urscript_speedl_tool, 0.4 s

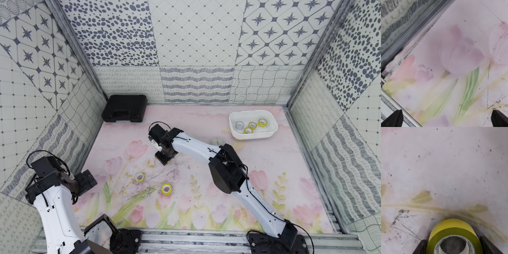R -144 785 451, -24 94 22, 66 -1 75, 47. L -446 673 251, -28 91 31, 75 0 66, 93. Camera 805, -2 77 63, 100 3 0

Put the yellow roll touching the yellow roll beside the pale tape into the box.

speedl(in_tool([0.009, 0.003, -0.059, -0.01, 0.00, 0.03]), a=5) # right
rq_move(178) # right
speedl(in_tool([0.000, 0.000, 0.000, 0.00, 0.00, 0.00]), a=5) # left
rq_move(0) # left
